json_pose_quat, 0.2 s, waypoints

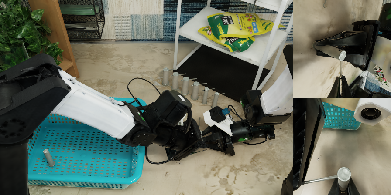R 249 -127 21, -4 94 -34, 100 4 1, 13. L 200 -127 65, 20 -73 -66, 9 -65 75, 5. Camera -244 0 713, 69 2 -72, 2 -100 -2
{"right": {"position": [0.249, -0.127, 0.021], "rotation": [0.411, -0.565, -0.594, -0.400], "gripper": 0.013}, "left": {"position": [0.200, -0.127, 0.065], "rotation": [0.409, 0.906, 0.082, 0.073], "gripper": 0.005}}

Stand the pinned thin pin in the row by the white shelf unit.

{"right": {"position": [0.248, -0.128, 0.019], "rotation": [0.408, -0.571, -0.594, -0.392], "gripper": 0.000}, "left": {"position": [0.201, -0.125, 0.064], "rotation": [0.410, 0.900, 0.137, 0.049], "gripper": 0.000}}
